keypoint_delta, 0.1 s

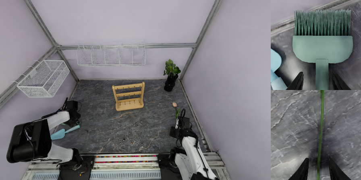R 292 775 226, 11 93 34, 95 1 -33, 40. L -502 761 313, -51 84 16, 35 3 94, 46. Camera 791, 0 77 64, 100 0 0

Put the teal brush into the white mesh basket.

R498471495497499502505499499 L496516503503494514496498506
